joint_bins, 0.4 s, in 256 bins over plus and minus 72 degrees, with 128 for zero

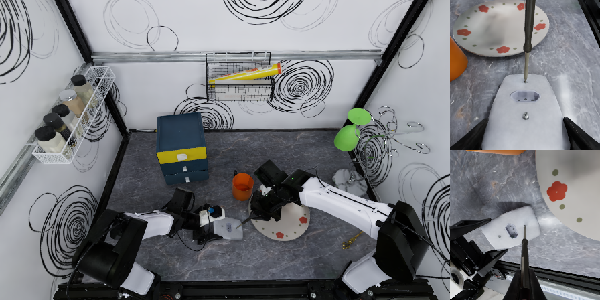R joints 42 91 67 -49 -19 63, 219 -33 134, -1 43 -90, -31 -86 -40, 9. L joints -21 87 26 1 47 51, 214 90 54, 6 -82 -58, -100 -8 1, 81. Camera -119 74 886, 64 -1 -77, -1 -100 1

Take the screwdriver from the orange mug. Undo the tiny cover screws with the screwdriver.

129 127 127 130 129 106 0 128 128 128 128 128 128 204
